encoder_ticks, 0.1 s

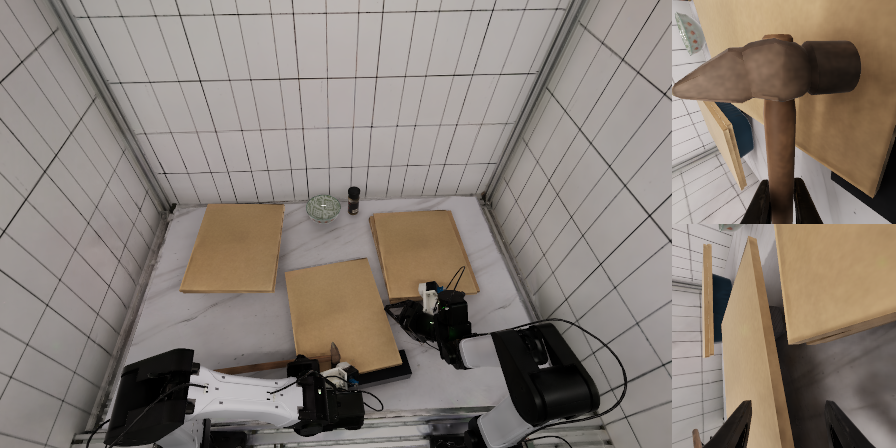R joints 11 92 21 35 -36 53, 311 -145 55, 53 70 -48, -8 -52 -85, 55. L joints -82 93 53 -57 -50 -4, 161 85 102, 75 17 -64, -64 -6 -76, 15. Camera -113 1 919, 65 1 -76, 2 -100 0
2178,3099,2288,2447,1642,2650,55,1116,3103,2648,1400,1480,2007,15

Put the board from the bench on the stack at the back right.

2159,3175,2285,2654,1596,2666,56,1070,3159,2683,1364,1350,1890,0
